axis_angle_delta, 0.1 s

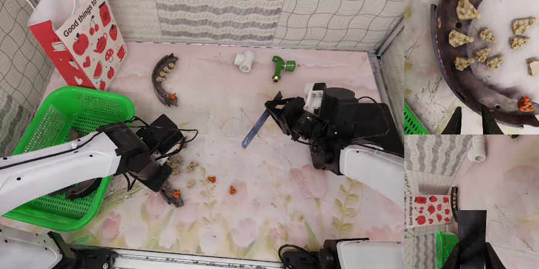R 374 -196 122, 69 56 -46, -20 -46 -86, 26. L 213 114 55, 14 0 -99, -56 -83 -8, 24. Camera -3 -23 711, 45 2 -89, 1 -100 -2

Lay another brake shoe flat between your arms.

right position: 0.0 0.0 0.0; gripper: 0.0
left position: -1.1 0.3 1.3; rotation: 0.08 0.15 -0.99 32.3; gripper: 2.4
